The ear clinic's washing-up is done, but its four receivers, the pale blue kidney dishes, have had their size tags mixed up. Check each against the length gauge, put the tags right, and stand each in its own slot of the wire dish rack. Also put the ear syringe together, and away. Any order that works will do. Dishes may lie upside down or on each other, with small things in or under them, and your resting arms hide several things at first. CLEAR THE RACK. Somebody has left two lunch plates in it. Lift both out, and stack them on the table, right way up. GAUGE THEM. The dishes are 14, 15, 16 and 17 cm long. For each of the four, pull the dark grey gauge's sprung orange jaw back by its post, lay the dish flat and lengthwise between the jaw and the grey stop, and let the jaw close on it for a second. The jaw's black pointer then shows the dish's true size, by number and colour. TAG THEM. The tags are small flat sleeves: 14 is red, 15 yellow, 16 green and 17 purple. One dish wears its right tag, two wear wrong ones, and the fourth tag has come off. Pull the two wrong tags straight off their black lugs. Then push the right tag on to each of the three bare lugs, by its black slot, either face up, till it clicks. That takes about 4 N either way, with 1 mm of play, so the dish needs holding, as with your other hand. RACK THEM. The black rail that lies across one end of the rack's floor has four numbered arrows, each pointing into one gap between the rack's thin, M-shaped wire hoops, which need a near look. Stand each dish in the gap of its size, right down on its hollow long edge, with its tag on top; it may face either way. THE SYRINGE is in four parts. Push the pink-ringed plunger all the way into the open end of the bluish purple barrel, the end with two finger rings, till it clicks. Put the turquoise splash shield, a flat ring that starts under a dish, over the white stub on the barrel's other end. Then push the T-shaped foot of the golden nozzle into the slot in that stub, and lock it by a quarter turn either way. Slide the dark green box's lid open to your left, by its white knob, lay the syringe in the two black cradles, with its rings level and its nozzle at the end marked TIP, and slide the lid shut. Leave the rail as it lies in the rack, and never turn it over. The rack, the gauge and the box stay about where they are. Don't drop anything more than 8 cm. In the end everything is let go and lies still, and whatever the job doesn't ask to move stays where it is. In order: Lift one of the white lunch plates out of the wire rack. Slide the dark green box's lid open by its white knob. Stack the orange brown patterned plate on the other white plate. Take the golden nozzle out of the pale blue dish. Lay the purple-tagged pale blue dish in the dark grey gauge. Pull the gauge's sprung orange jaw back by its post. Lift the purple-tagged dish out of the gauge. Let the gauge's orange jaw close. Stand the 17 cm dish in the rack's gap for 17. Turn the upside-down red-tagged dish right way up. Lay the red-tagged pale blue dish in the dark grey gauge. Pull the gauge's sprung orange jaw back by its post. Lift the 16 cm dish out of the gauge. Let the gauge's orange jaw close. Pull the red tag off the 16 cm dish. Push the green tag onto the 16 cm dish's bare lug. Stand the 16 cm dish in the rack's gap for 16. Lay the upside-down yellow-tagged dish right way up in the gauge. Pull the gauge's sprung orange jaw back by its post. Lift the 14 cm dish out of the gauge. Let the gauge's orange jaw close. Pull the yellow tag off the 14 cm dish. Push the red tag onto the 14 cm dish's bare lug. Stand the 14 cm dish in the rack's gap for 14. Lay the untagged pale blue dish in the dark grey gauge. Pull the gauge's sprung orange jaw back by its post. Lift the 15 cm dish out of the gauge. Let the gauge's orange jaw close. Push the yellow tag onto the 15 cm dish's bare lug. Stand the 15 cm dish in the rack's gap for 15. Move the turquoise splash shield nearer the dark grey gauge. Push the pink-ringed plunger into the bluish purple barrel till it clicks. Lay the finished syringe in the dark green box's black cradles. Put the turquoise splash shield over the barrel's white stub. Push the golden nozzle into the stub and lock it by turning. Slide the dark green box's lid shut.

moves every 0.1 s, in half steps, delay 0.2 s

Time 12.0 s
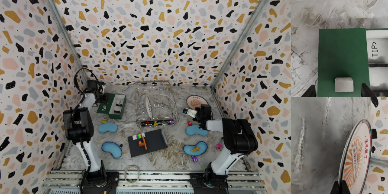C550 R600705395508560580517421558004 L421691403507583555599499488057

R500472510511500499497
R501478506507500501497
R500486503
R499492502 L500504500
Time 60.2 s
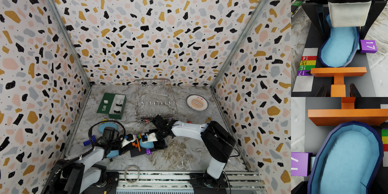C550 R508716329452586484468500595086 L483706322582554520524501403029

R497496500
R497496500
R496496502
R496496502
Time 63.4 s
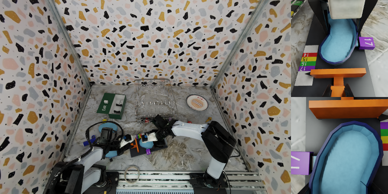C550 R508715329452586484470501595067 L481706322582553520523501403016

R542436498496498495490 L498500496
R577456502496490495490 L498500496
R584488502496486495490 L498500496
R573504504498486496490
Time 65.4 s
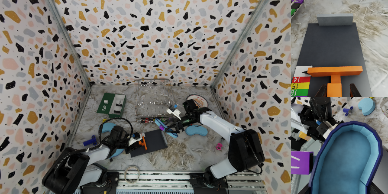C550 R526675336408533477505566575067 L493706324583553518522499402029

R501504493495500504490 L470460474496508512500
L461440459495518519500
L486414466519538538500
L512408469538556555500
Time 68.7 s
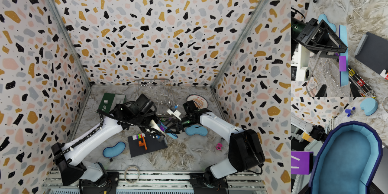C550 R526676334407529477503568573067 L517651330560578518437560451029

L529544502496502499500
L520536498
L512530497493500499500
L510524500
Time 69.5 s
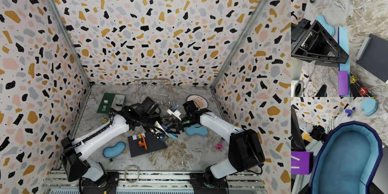C550 R526676334407529477503568573067 L522658332560578517436560451029

L505512496
L504502495497500498476
L502498497500500497476
L500498497498500499490
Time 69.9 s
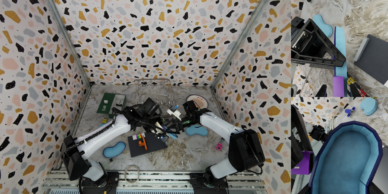C550 R526676334407530477503568573067 L523661332559579516436558450023

hold
hold
hold
R500498500499500502517
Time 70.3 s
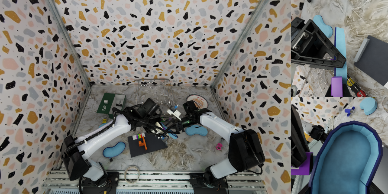C550 R526676334407530477504568573067 L523661332559579515436558449011

R500498500499500502517
R500498500499500502512
hold
hold
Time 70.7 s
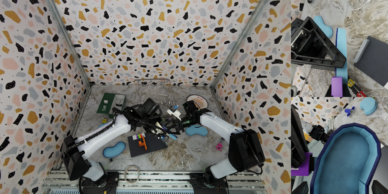C550 R526676334407530477504568573082 L523661332560579515436558449011

hold
R510496497
R520492498499498502500
R542484495499494502500
R557472491499492502500
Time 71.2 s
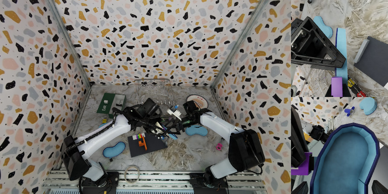C550 R526676335407530477504568573082 L523661332560579515436558449011

R552474495499490502500
R540482488496490502500
R535500491502492494500 L501492511497484498490
R538514504508496486500 L504486521491468495490
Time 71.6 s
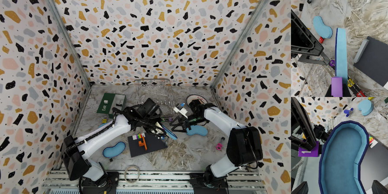C550 R535672336407530477503567574082 L523661331560579514436558449011

R576540516524496466500 L506474548477428490490
R611562523536494447500 L509460570468396485490
R649578527544490430500 L512456588463372476490
R668586524547486420500 L510466594458360472490
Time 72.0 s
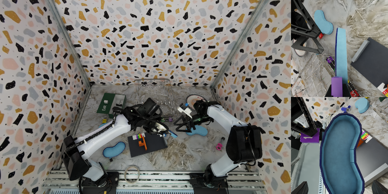C550 R543674338409536481508562578082 L523660333558579519448554434010

R679584527543484415505 L509484593461360465490
R682578530540486412505 L512488595466364459490
R686570538536486411505 L513486594474370449490
R688566542532488411500 L520476599481372440490
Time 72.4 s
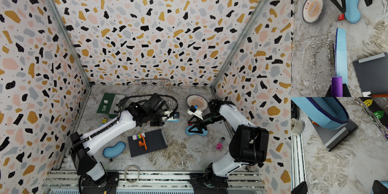C550 R569685345426567493526538589086 L525655344550578537504541409010

R679558543525490413500 L521470600487374432490
R672554543519492416500 L524466600494376427490
R621538530511496443500 L524468600499380420490
R576528516503500467500 L522472598502382416490
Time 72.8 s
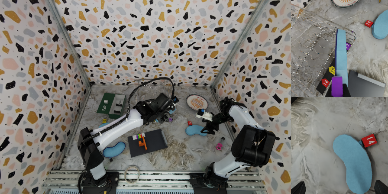C550 R596694351457590505534511593089 L528656353540575552563519425010

R538520507498500483500 L521480597507386409490
R522518502494498488500 L521484597511388405490
R515516497493498492500 L520506599504400410490
R514516495493498492500 L520524602496412414490
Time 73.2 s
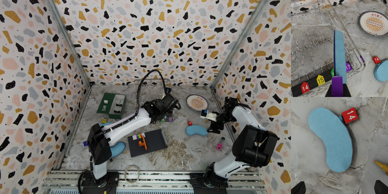C550 R607696354471595511536501593089 L532658364531566568594488469010

R512516494492498494500 L511532584492452448490
R512516494492498494500 L499534570489486481490
R509514495492498494500 L490514548496500495490
R505508496495498496500 L497496533
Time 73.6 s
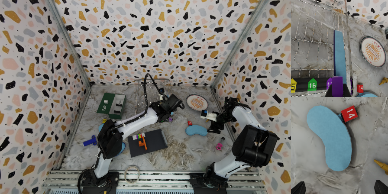C550 R608697354472595510536501593089 L537666374526563573591458503010

R504502498 L504492518
L506492515506500502490
L505490516508500503490
L502490517508498503490
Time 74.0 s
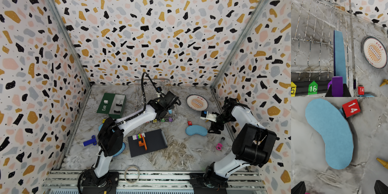C550 R609698354474596508535502594089 L535667377528565571590456505010

L501494516508498503490
L497500513505498504490
L497500510
L498496509
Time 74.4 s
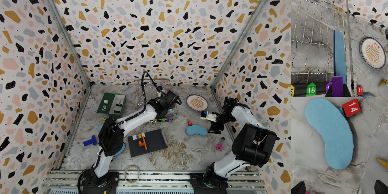C550 R609698354474596508535502594089 L536666378529564571590456503011

L497492508
L498492506
L498494503
hold
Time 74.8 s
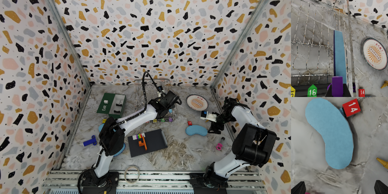C550 R609698354474596508535502594089 L536667378528563572590457503011

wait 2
L500502510
L500506520500502503490
L503514535499506504490
L504524546499508507490
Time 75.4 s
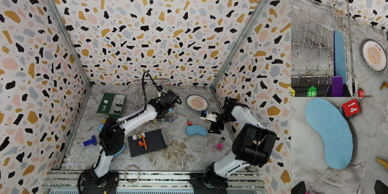C550 R609698354474596508535502594089 L536666379527563573590457503011

L505528542498508506490
L507528533496506505490
L510516513496508502490
L513508500497508500490
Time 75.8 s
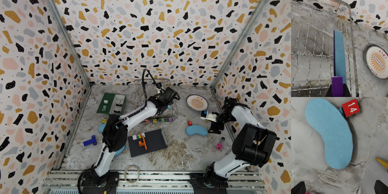C550 R609698354474596508535502594089 L534668388525562574591460503011

L511506493496508499490
L511506493496506499490
L511506493496506499490
L509506492496506499490
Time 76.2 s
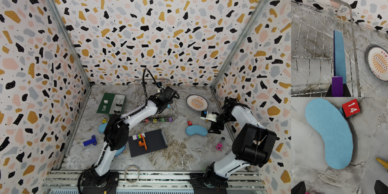C550 R609698354474596508535502594089 L535669389525562574592460503011

L508510493496504499490
L505510494
L502510494
L501510496
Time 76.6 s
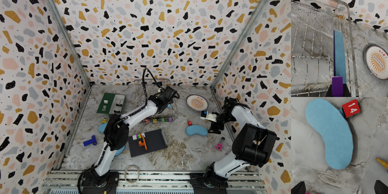C550 R609698354474596508535502594089 L536668389527563573591459501011

L500508497
L500508497
L500508497
L500506497
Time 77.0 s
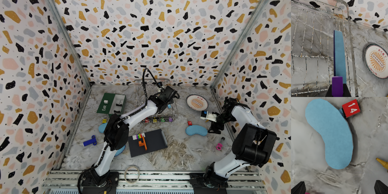C550 R609698354474596508535502594089 L536669389528563573591459501011

L498504496
L500504497
L500504497
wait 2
L500508497
L500514497
L500520500500502500490
L500522503
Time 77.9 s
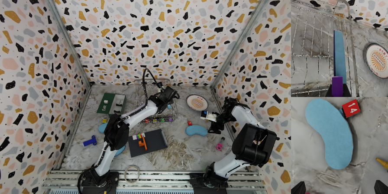C550 R609698354474596508535502594089 L536669389527564572592460501011

L502516504
L505510504506502495490
L508512503504500505490
L509516502502500517490
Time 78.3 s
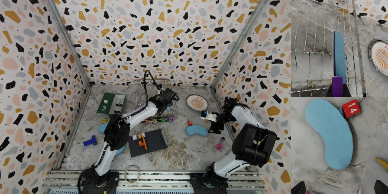C550 R609698354474596508535502594089 L535674388526565571592461502011

L516510505502500520490
L519508505504500521490
L510502500503500515490
L499494502504500511490
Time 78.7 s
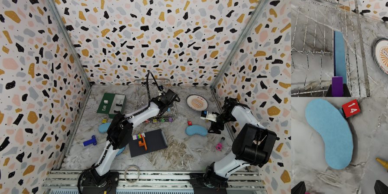C550 R609698354474596508535502594089 L537678389523567570594466502011

L492486504504498508490
L494482505506498505490
L495480506506498505490
L495482506505498504490
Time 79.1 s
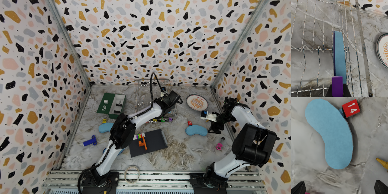C550 R609698354474596508535502594089 L539680387521569569595470501011

L497484508
L498490506
hold
L498506499
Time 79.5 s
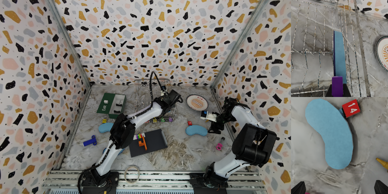C550 R609698354474596508535502594089 L538678388520567571596471501011

L500506500
hold
hold
hold
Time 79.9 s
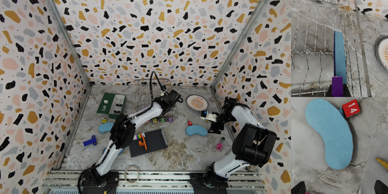C550 R609698354474596508535502594089 L538678389519568571596472501011

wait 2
R498516506501502498500 L507508498
R493530512 L514518495500500503490
R487564523505502496500 L521532493502498504490
R481594528507504498500 L525542494501498506490
R478600526507502498500 L525538494
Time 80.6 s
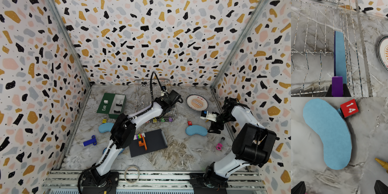C550 R609699355474596509536501593089 L538680389518568571596473501011

R486586527508502496500 L520528500
R489566514505502496500 L510516503504498495490
R487554497498500499500 L509510505505498494490
R487538490 L506508505505496494490
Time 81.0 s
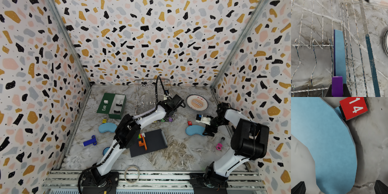C550 R607713356474596509536501593089 L542687386516570569597478500011

R492526491 L502510504504496495490
R495516494 L500512503
R493512492 L500514503
R492512491 L499514502
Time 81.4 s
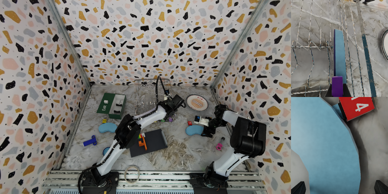C550 R606718356474596508536502593089 L543687387517569571597476500011

R493512489 L499514502
R495510491 L499512502500498497530
R498506496 L500502500501498498530
L500500500500500500523
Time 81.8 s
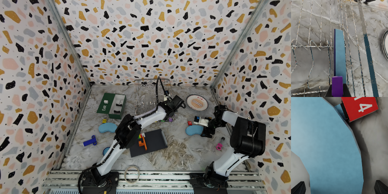C550 R605719356474596508536502593089 L543688387517568571597476501013

L497504498
L495506496
L498506496
R500500497500500500460 L496494489
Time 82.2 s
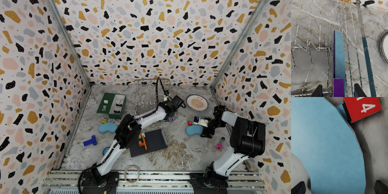C550 R605719356474596508536502593089 L543688388517567572597474501039

R500500497500500500460 L494482482
R498500499500500500475 L488464470496500505500
R500500500500500500483 L482442461496500505500
R500500500500500500483 L469414438484502498500
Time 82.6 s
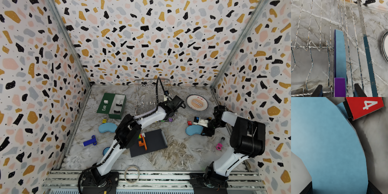C550 R605719355474596508536502593063 L543689387516568572597475501039

R500500500500500500483 L459384422474504488500
L437380398443510463500
L426392374415518444500
R498482496 L411406367397520427494
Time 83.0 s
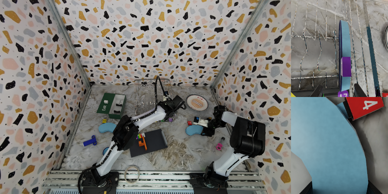C550 R605719355474596508536502593063 L540683379517574565597476502039

R497466490496500502490 L407422362387522420494
R481430488502500504490 L418428365393522412494
R467394487508502509490 L431422368403524407500
R417374506542504518490 L433408374413522400500
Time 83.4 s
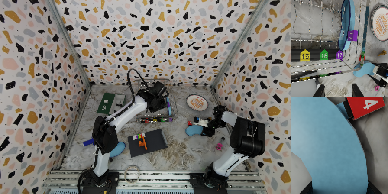C550 R605719354474596506536504593063 L524667366546583531584448515033

R372374522571508530490 L432390386423518394500
R330382523584504548490 L429384392432514392495
R318384528589502562490 L427384398441512391495
R322376537586494572490 L443418423459504420500
